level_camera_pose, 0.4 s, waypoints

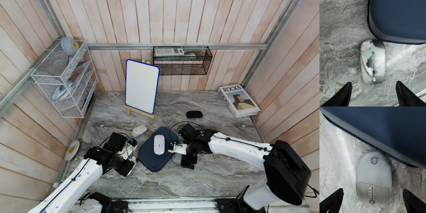R 128 747 271, -24 97 4, 22 1 98, 89. L -169 719 226, 15 97 21, 82 0 -57, 67. Camera 800, 0 77 63, 100 0 0
R532687318476597504522501598089 L458680307515597521582500443067

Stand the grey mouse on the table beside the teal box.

R531694318475597505521500598090 L458680307514597521583500444067
